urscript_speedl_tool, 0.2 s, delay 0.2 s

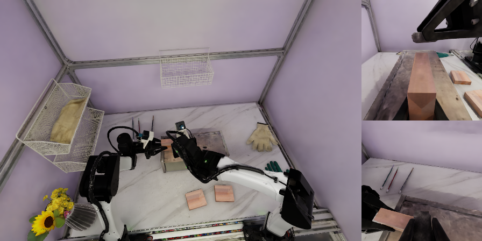R -19 633 412, -30 43 85, 94 0 34, 22. L -89 707 416, 100 0 8, 8 0 -100, 21. Camera 882, -1 78 63, 100 2 0

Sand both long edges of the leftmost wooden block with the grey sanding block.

speedl(in_tool([0.002, 0.002, -0.001, 0.00, 0.00, 0.00]), a=5) # right
rq_move(255) # right
speedl(in_tool([0.000, 0.000, 0.000, 0.00, 0.00, 0.00]), a=5) # left
rq_move(255) # left
